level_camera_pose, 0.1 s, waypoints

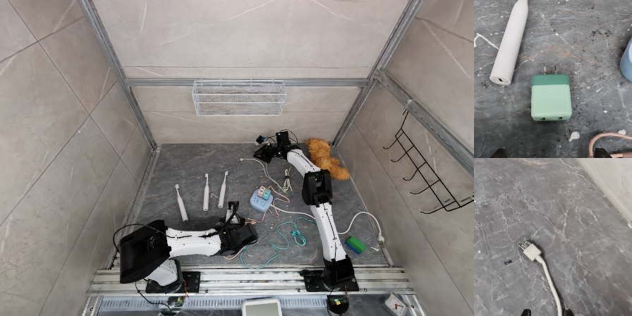R 116 816 727, -78 53 34, 39 -1 92, 22. L -15 813 345, -1 61 79, 100 0 1, 57. Camera 886, 0 76 65, 100 -1 0
R529704432422553534539499592022 L496703336499561579600500501057

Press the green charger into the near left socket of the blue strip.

R524709434422553533539500592022 L496707340499562579600500501058
